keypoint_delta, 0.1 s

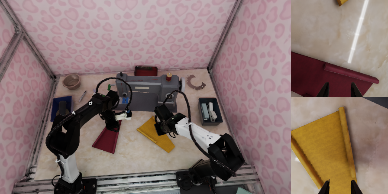R 87 922 401, -17 94 29, 93 5 37, 29. L -167 928 406, 22 96 -18, 31 -25 -92, 30. Camera 998, 0 83 56, 100 0 0

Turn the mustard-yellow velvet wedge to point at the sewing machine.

R529510509485501474485504493 L521490506510499502534493518
